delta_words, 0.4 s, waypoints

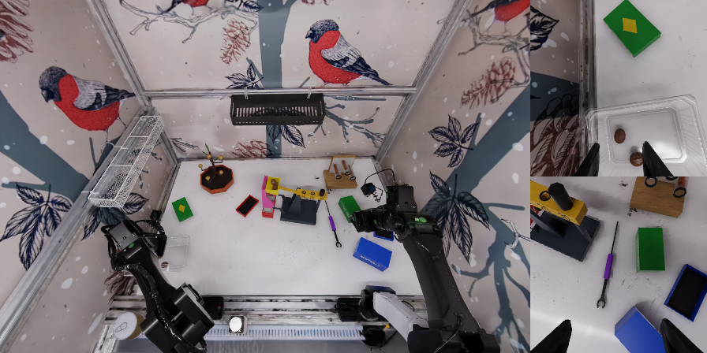R 329 684 373, -15 82 55, 97 0 26, 76. L -420 761 328, -19 81 56, 96 26 -5, 34. Camera 899, -2 77 64, 100 2 0

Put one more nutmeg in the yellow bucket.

R right 0 open 1 L left 19 down 46 near 36 tipnear 21 ccw 3 tipright 1 open 1
